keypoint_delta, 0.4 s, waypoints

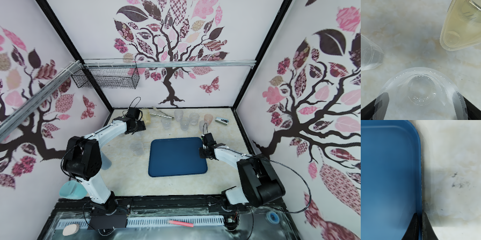R 164 779 352, -5 93 37, 100 3 6, 6. L -317 693 501, -19 85 49, 95 3 32, 83. Camera 800, 0 77 64, 100 0 0

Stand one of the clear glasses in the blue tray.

R502496504477497510545495510 L547461464525494484563498548
